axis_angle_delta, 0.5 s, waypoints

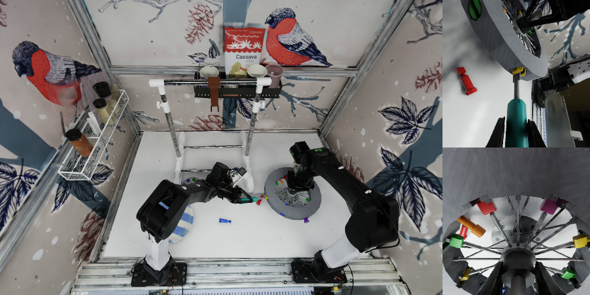R 295 -244 131, 2 0 -100, -18 -98 -1, 32. L 257 -49 110, -21 -92 -34, -59 -16 79, 21. Camera -93 87 894, 63 -2 -77, -1 -100 1

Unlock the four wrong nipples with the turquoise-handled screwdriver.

right position: -0.1 0.0 0.0; rotation: 0.53 0.25 0.81 0.4; gripper: 0.0
left position: -0.6 2.2 0.5; rotation: -0.02 -0.98 -0.17 3.1; gripper: 0.0
